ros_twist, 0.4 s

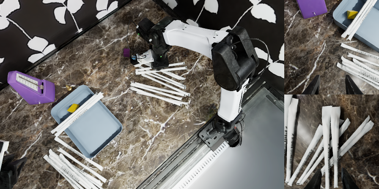R 366 -277 48, -3 0 -100, 84 -54 -2, 37. L 384 345 141, 34 -45 -82, -78 -62 1, 43. Camera 138 13 781, 22 -20 -96, -65 -76 0

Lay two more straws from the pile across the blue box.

right_twist: {linear: {x: -0.001, y: 0.001, z: -0.029}, angular: {x: 0.00, y: 0.00, z: 0.00}}
right_gripper: {position: 0.037}
left_twist: {linear: {x: 0.000, y: 0.000, z: 0.000}, angular: {x: 0.00, y: 0.00, z: 0.00}}
left_gripper: {position: 0.043}
